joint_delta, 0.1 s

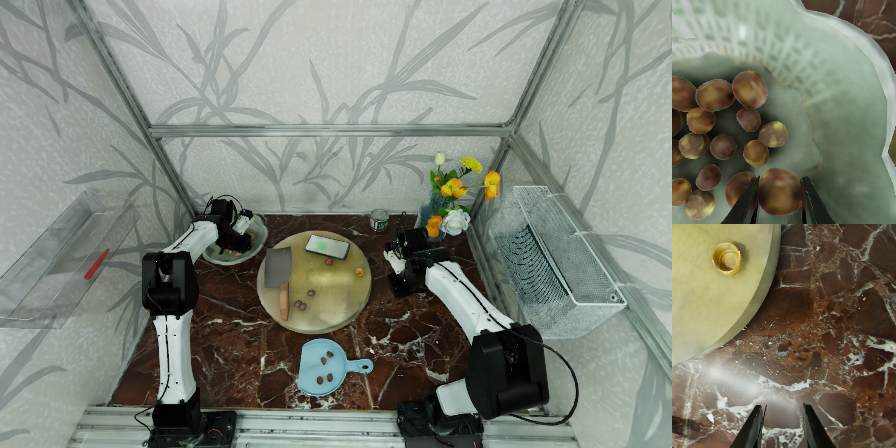R joints 9 83 62 -51 -4 -10, 305 -242 135, 30 12 -95, 35 -94 -1, 31. L joints -1 135 111 -42 8 19, 546 263 47, 38 -17 -91, -39 -92 1, 29. Camera -112 -62 888, 67 -1 -75, -3 -100 -2

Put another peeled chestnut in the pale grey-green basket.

R500500500500500500499 L498503514479495500514
